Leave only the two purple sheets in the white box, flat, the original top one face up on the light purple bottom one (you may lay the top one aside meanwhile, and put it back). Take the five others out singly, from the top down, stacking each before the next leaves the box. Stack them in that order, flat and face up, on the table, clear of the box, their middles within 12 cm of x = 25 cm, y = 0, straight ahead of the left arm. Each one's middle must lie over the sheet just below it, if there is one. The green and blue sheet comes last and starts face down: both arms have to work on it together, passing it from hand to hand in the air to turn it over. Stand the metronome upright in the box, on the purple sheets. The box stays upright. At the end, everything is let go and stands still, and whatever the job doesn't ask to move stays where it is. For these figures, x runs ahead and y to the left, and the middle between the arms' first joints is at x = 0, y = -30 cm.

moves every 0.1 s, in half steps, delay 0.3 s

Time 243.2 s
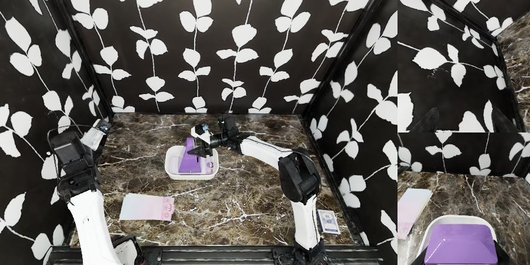C551 R486680379406533498496495600056 L399638357455534583559581499060

R500500500500500500490
R500500500500500500490
R502504502
R502504502
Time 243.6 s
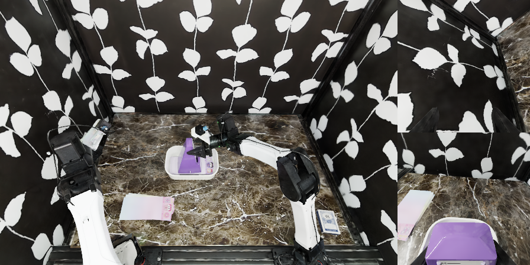C551 R485680378405530495493495600056 L399638357455534583559581499060

R502504502500502498537
R500504502500502498537
R502504500498502498531
R504510498494502494500
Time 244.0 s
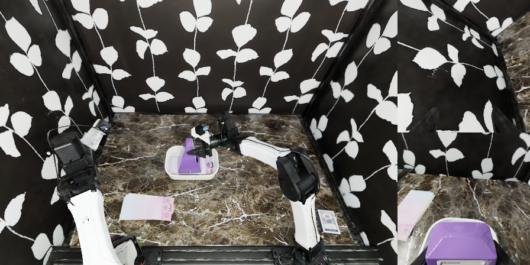C551 R485680379405530495493494600061 L399638357455534583559581499060

R504514498492502494500
R504512496492502494500
R504512498492502494500
R526502499494502496500
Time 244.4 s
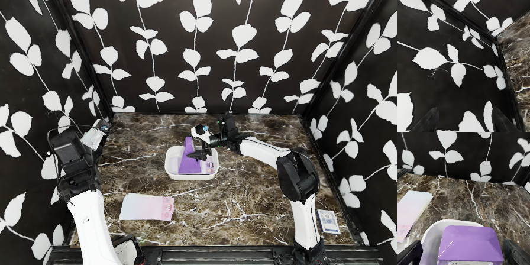C551 R485679379404529495493492599092 L399638357455534583559581499060

R550492502
R570474501
R584450504
R586434498
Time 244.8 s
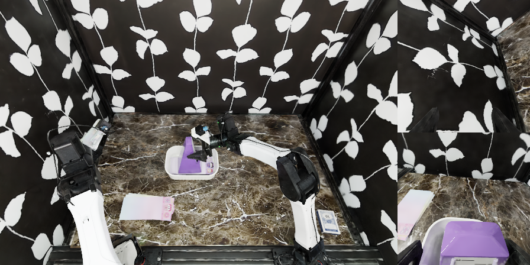C551 R486682378405531495493496600092 L399638357455534583559581499060

R557448487502494504500
R557440483500492502500
R565432483498492502500
R563428485498492502500
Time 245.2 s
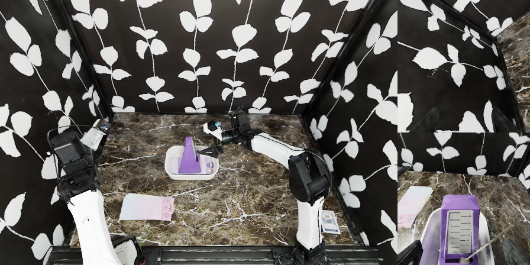C551 R500674382405531499497494600092 L399638357455534583559581499060

R558418489502494504500
R531438487502492504500
R511464481500492504500
R501482484498492504500
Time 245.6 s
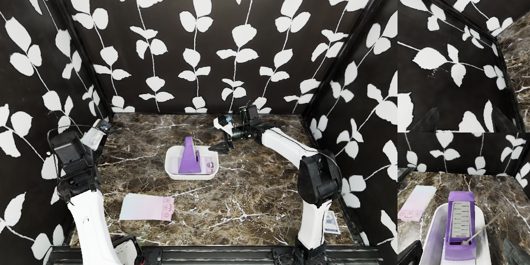C551 R509667382405532499497495600092 L399638357455534583559581499060

R501486486498494504500
R499484488500494504500
R500484490500494506500
R498482492500496504500
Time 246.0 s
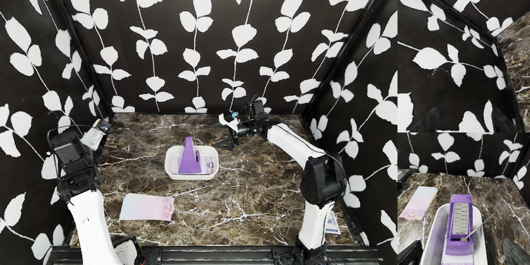C551 R511664381405533497495495600092 L399638357455534583559581499060

R498484496
R498486498
R500490500
R500494500
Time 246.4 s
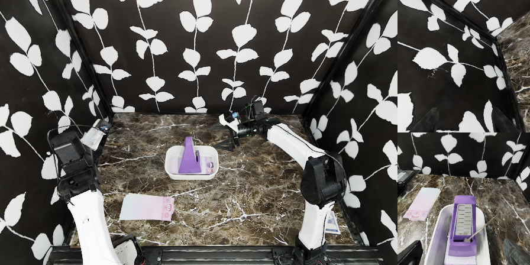C551 R511664380405531495494496600092 L399638357455534583559581499060

R500496500
hold
hold
hold
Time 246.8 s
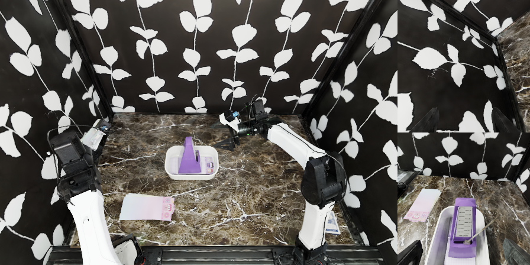C551 R511662380405531495493495600092 L399638357455534583559581499060

hold
hold
hold
hold
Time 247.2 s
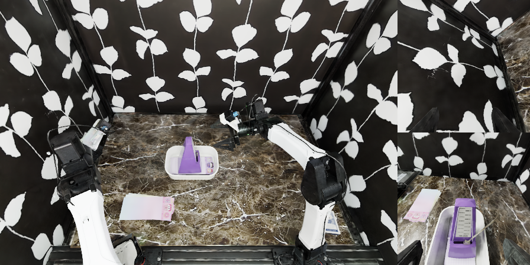C551 R511662380405531495493495600092 L399638357455534583559581499060

hold
hold
hold
hold
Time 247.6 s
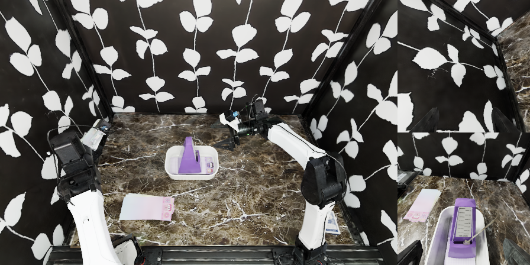C551 R511662380405531495493495600092 L399638357455534583559581499060

hold
hold
hold
hold
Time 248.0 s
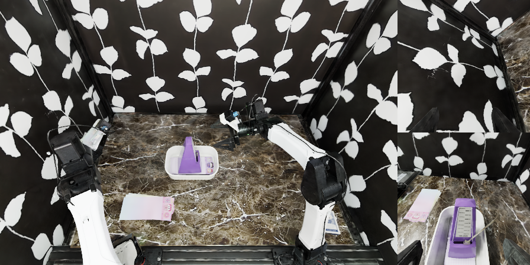C551 R511662380405531495493495600092 L399638357455534583559581499060

done
